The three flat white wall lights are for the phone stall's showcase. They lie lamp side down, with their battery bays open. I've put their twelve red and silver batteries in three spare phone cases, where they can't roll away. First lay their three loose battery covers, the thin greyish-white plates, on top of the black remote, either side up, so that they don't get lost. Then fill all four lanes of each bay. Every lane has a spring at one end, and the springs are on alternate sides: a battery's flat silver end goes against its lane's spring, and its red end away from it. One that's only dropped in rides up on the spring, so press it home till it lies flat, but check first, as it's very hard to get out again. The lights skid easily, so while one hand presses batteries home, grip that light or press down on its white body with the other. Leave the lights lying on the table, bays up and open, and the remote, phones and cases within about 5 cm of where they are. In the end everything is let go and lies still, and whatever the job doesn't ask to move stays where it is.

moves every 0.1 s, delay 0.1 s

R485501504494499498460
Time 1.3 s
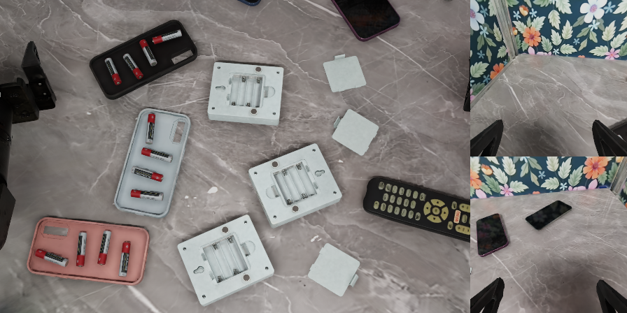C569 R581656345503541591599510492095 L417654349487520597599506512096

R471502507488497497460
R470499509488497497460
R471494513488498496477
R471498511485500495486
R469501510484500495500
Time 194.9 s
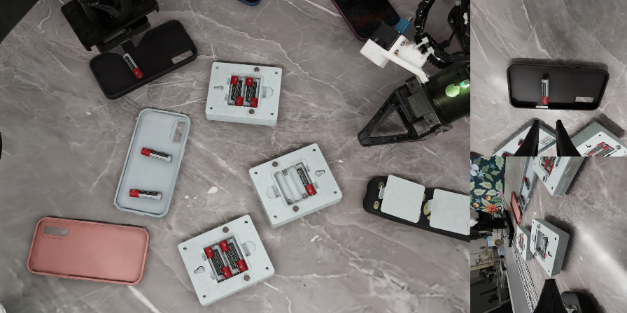C569 R531663319419554476547583531000 L457668355501599511586494550020

L495527508497499500500
L496525507
L496524506
L496526504497498500500
L495528503496498500500
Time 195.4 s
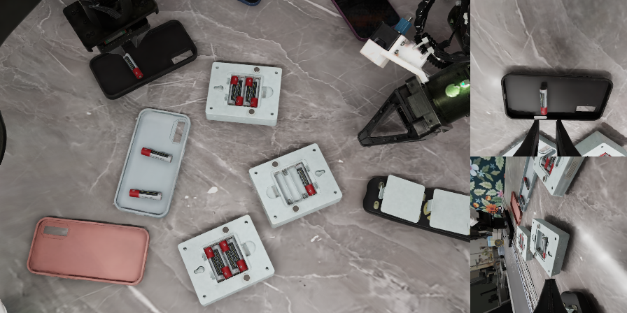C569 R531663319419554476547583531000 L456671357502599511586493550020

L495530501495498501500
L495527500495499501500
L496524499495499501500
L496521499496499501500
L496520499496499501500
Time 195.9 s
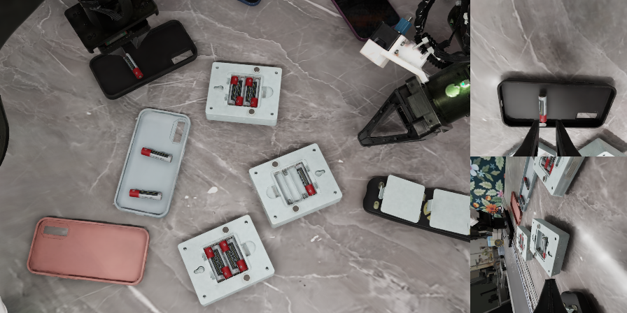C569 R531663319419554476547583531000 L456674358502599511586493551020

L497520499496499501500
L496520498495499501500
L497518498496499501500
L498511499
L500502501
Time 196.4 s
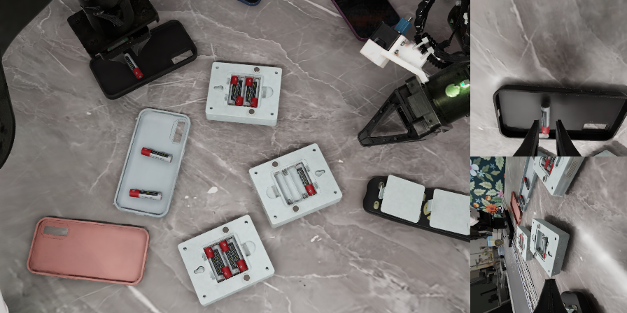C569 R531663319419554476547583531000 L455679357501600508586495551020

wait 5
L500505499499500500500
L500511497497500501500
L499516496496500501500
L499520494495500501500
L499518495495500501500
L499515496496500501500
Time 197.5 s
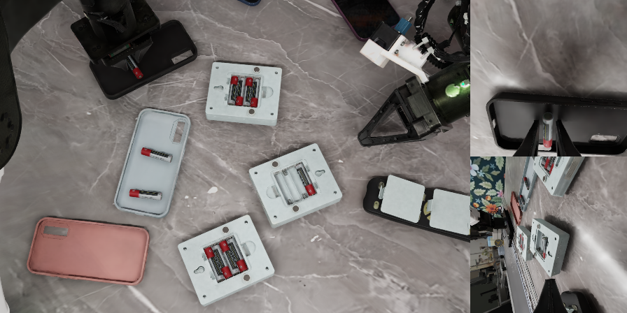C569 R531663319419554476547583531000 L455683357500600505586497552020

L499512496497500501487
L499512496497500501487
L498512495496500501493
L498512494496500502500
L498512494496500502500
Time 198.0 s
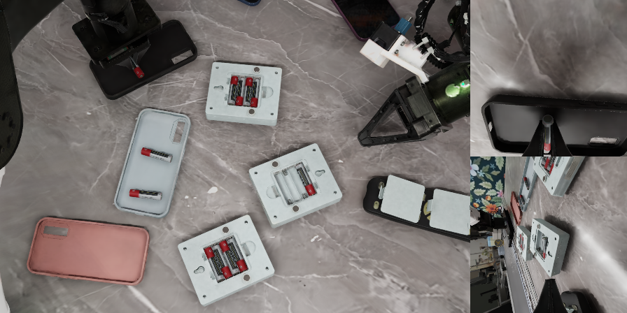C569 R531663319419554476547583531000 L455683357501600505586497552009

L498511495496500502500
L499495499501500500500
L500479503505500499500
L505458496507502500500
L510437488508503501500
L520435480509504501500
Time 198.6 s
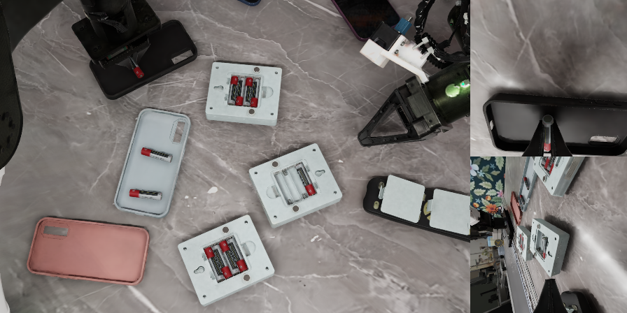C569 R531663319419554476547583531000 L455681356501600505586497551009

L529442474510504501500
L533459469508504502500
L521477476504501503500
L519485480505500503500
L521487480506499502500
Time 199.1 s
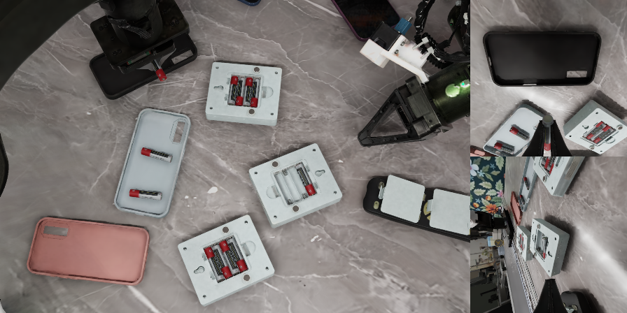C569 R531663319419554476547583531000 L467667347501599511590494544009

L526486476508500502500
L525481484509500501500
L528480485510500500500
L528482485510499500500
L529484480510499500500
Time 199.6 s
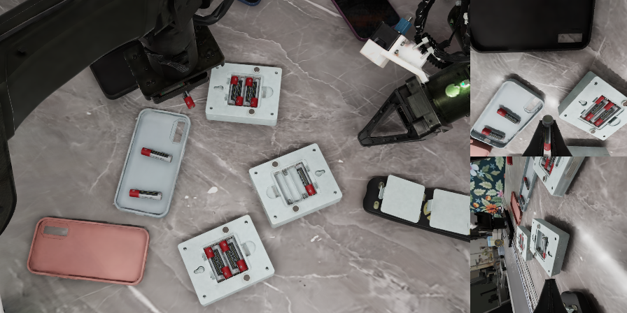C569 R531663319419554476547583531000 L477667337499599513591496541009

L523484484509499500500
L525484484509499500500
L527483484509499500500
L530484481510499500500
L524484484509499500500
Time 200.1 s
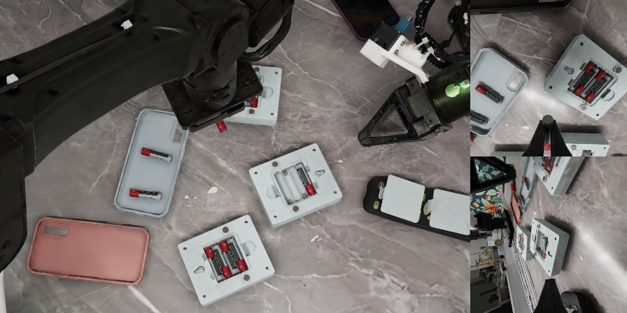C569 R531663319419554476547583531000 L488667329497598517592496539009

L524485484509499499500
L525485483508499500500
L529486480509499500500
L524486484508499500500
L524489486508499500500
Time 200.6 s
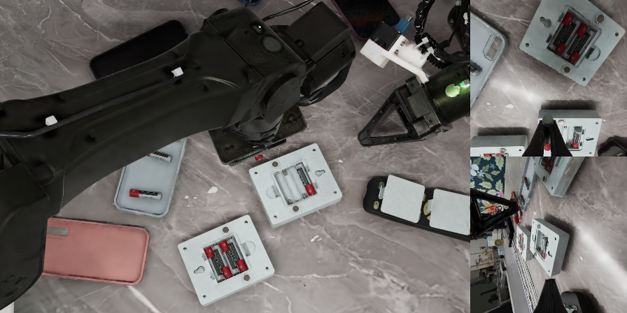C569 R531663319419554476547583531000 L500667318497598522594495535009

L521493491507498500500
L519496492507498501500
L518499492506499501500
L514498494505499501500
L510498499505499500500
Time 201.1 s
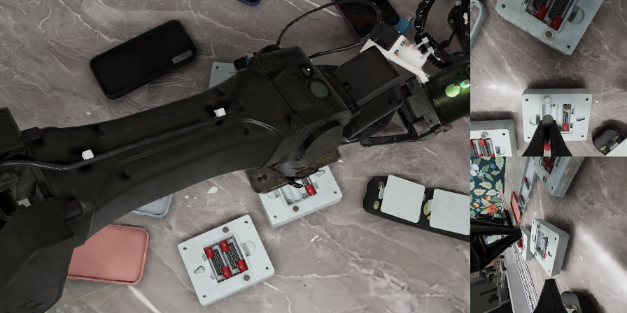C569 R531663319419554476547583531000 L508668312497597526594494533009

L508498502506499500500
L507500502506499500500
L507501502505499500500
L507503500505500500500
L506504500504500500500
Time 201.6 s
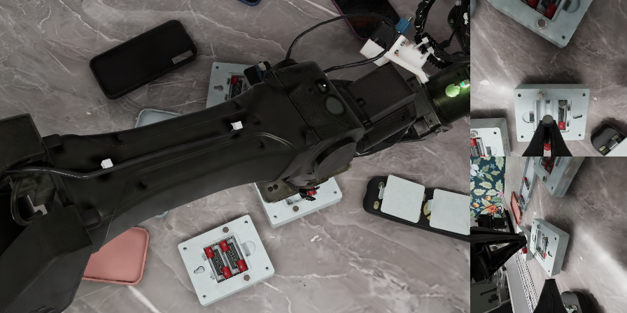C569 R531663319419554476547583531000 L510669311497596527594494533009

L505503500505500501500
L503502500504500501500
L501501501504499501500
L499499501503499501500
L498499502503499501500
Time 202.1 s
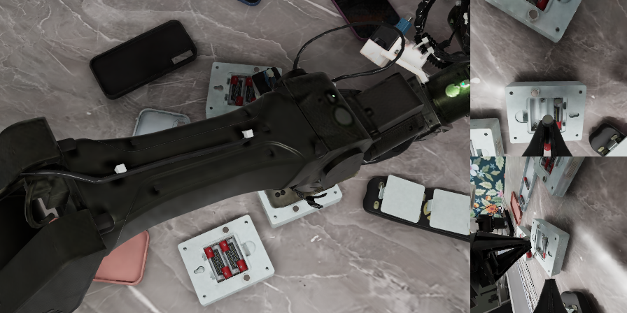C569 R531663319419554476547583531000 L512670310497596529594493533009

L498499502503500501500
L498499502503500501500
L498499501
L500498501
L500497500
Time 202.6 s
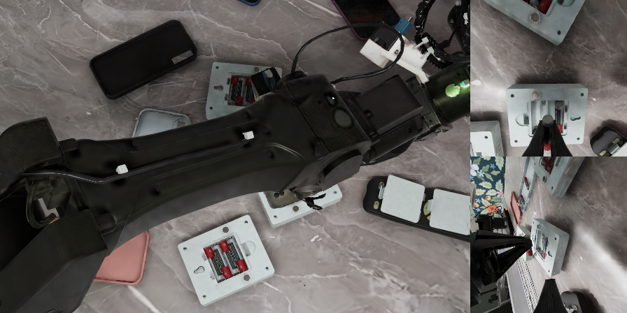C569 R531663319419554476547583531000 L512671311496595530594493533009

L501497500
L500497500
L500498500
L500498500
L501497500
L501497500
L501497500
L501497500
L501497500
L501498500
L501497500
L501498500
L501498500
L501498500
L501498500
L501498500
L499502500500500501500
L498505499
L498508499499500502500
L497510499
L497512498498500503500
L496515498498500504500
L496516498498500504500
L496517498498500504500
L495518498497500505500
L496518498497500505500
L496518498497500505500
L495517498497500505500
L496517498498500505500
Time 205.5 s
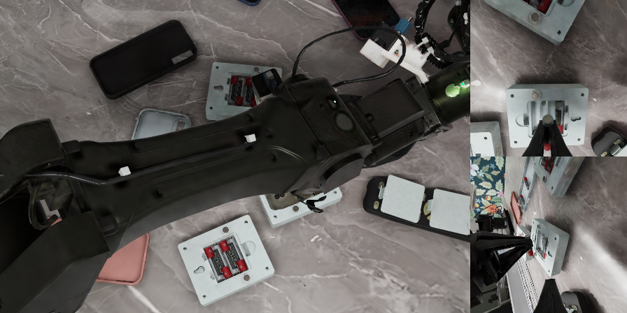C569 R531663319419554476547583531000 L512671311496595531594494533009

L496517498498500504500
L496514498498500504500
L497508499
L498503499
hold
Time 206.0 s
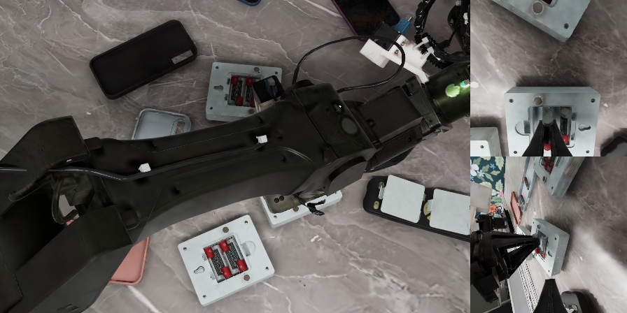C569 R531663319419554476547583531000 L511675310492595529595498533009

hold
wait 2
L499501500500500500506
L499501500500500500506
hold
hold
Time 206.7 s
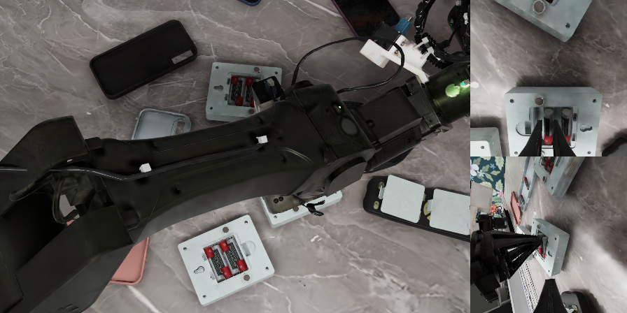C569 R531663319419554476547583531000 L510675310492595529595498533013

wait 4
L502488502502500497500
L503477504503499494500
L498472503502507496500
L493468502500515499500
L488469500498522501500
L483474499497525503500
